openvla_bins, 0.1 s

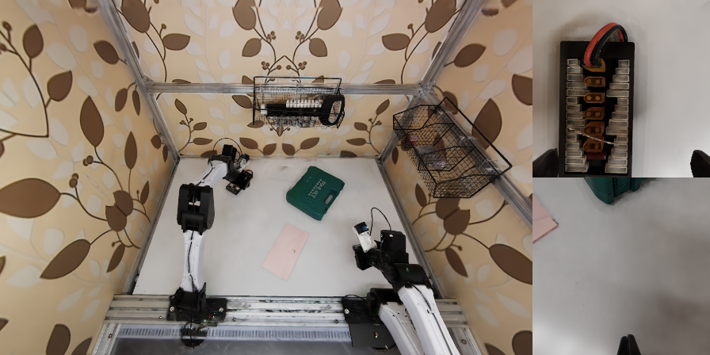R 332 264 816, -23 2 97, 93 -29 23, 0. L -127 17 1062, 24 31 92, 84 41 -35, 93. Camera 893, 0 -63 -77

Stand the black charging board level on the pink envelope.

128 128 128 128 128 128 0 127 126 130 127 128 129 255
